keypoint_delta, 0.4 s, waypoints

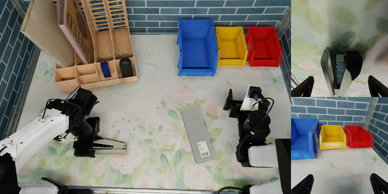R 331 728 380, 19 18 97, 98 -8 -17, 88. L -213 792 223, 14 99 -9, 3 9 100, 88. Camera 837, -3 89 46, 100 4 0

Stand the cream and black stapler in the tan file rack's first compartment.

R500500500 L504523500499500506501501497
